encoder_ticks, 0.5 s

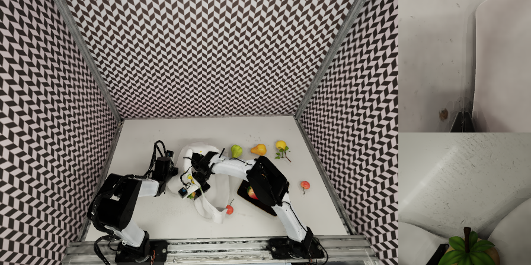R joints 51 130 97 -48 -30 -81, 227 108 24, -29 40 -87, 73 68 7, 48. L joints -16 94 29 20 -3 -3, 358 211 24, 69 -16 -71, -21 -98 1, 2. Camera -108 65 889, 63 0 -77, -2 -100 -2
2626,3530,3152,1505,1711,1125,48,1866,3116,2384,2278,2013,2017,2

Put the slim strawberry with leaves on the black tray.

2616,3467,3131,1467,1726,1131,6,1866,3116,2384,2278,2013,2017,0
